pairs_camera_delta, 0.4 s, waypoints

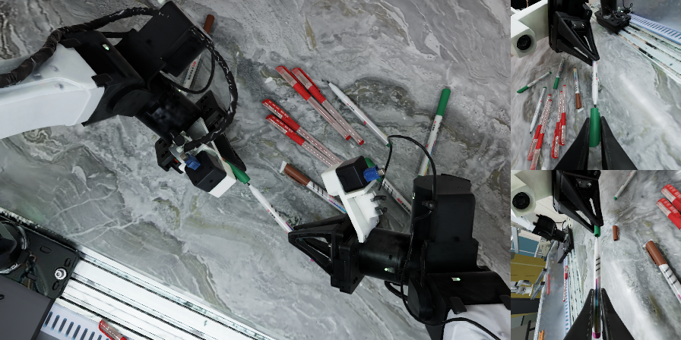R 58 85 663, -85 -13 52, 53 -35 77, 9. L -29 -3 675, 65 57 50, -72 67 17, 13. Camera 746, 0 -14 -99

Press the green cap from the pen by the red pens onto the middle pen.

R: position x=+0 y=+0 z=+0 rotation rx=-0.3 ry=+0.3 rz=+0.0 grip=-9 | L: position x=+1 y=+8 z=+0 rotation rx=+0.2 ry=+0.1 rz=+0.8 grip=-13
